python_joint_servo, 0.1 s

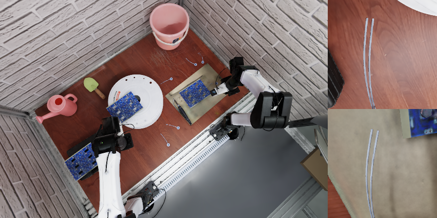R joints -38 80 42 -52 -1 -113, 160 -434 38, -1 0 -100, 96 -28 -1, 16. L joints -25 93 78 -74 -1 -3, 266 184 141, 2 1 -100, -38 -92 -1, 16. Camera 145 41 918, 17 -14 -98, -63 -78 0
right.servo_j([-0.670, 1.397, 0.730, -0.899, -0.011, -1.973])
right.gripper.move(0.016)
left.servo_j([-0.437, 1.624, 1.368, -1.289, -0.018, -0.049])
left.gripper.move(0.016)

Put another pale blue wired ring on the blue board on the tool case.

right.gripper.move(0.011)
left.servo_j([-0.392, 1.669, 1.413, -1.323, -0.037, -0.268])
left.gripper.move(0.011)
